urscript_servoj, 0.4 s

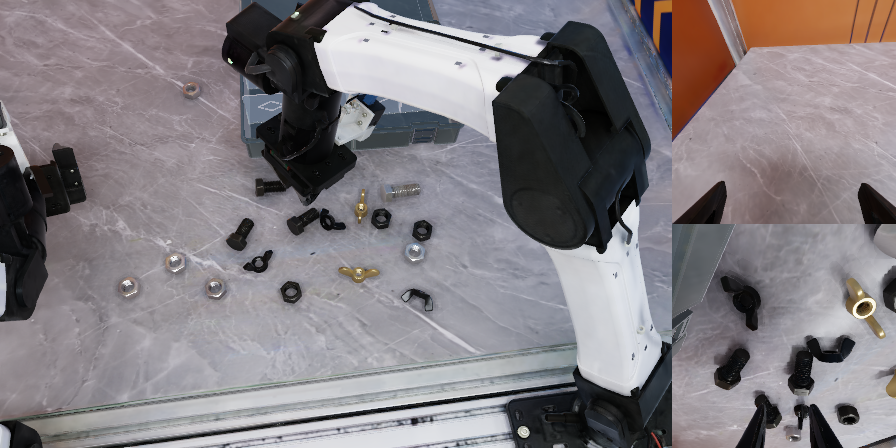R joints 42 122 102 -65 -6 96, 307 -8 66, -1 12 -99, -82 -58 -6, 31. L joints -3 91 22 46 -17 0, 385 332 78, 89 25 -37, 22 -97 -13, 95. Camera -101 6 706, 48 -7 -87, -14 -99 0
servoj([0.7331, 2.1345, 1.7767, -1.1323, -0.1057, 1.6780]) # right
rq_move(172) # right
servoj([-0.0539, 1.5868, 0.3885, 0.8058, -0.3047, 0.0085]) # left
rq_move(0) # left

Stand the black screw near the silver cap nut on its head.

servoj([0.7374, 2.1576, 1.7517, -1.1394, -0.1175, 1.6980]) # right
rq_move(174) # right
